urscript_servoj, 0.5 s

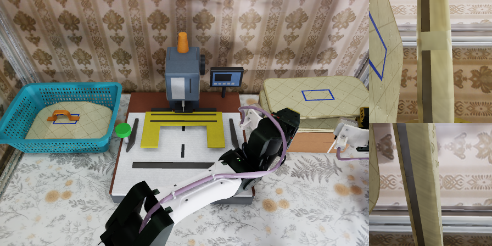R joints -25 104 50 50 -24 -91, 489 -440 198, 100 1 -7, 7 -1 100, 8. L joints -55 156 135 18 -15 -90, 486 -262 187, 79 -61 -5, 4 -3 100, 8. Camera 8 -4 704, 66 3 -75, 2 -100 -2
servoj([-0.4341, 1.8109, 0.8728, 0.8710, -0.4103, -1.5883]) # right
rq_move(234) # right
servoj([-0.9678, 2.7218, 2.3640, 0.3101, -0.2576, -1.5732]) # left
rq_move(234) # left

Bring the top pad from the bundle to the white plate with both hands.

servoj([-0.4336, 1.8094, 0.8678, 0.8690, -0.3980, -1.5932]) # right
rq_move(255) # right
servoj([-0.9664, 2.7217, 2.3731, 0.3068, -0.2528, -1.5812]) # left
rq_move(255) # left
